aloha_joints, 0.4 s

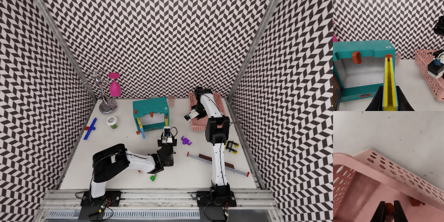R joints 5 140 134 -82 0 -116, 479 -261 76, 3 1 -100, 86 51 3, 14. L joints -68 115 57 61 -70 3, 313 -46 187, 100 4 1, 4 -100 0, 14. Camera -119 -55 878, 64 1 -77, 0 -100 -1
[-1.191, 1.999, 0.991, 1.060, -1.224, 0.057, 0.15, 0.087, 2.436, 2.332, -1.423, -0.004, -2.021, 0.15]

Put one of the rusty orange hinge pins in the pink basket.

[-1.191, 1.999, 0.991, 1.060, -1.224, 0.057, 0.00, 0.076, 2.406, 2.232, -1.361, 0.000, -2.049, 0.11]
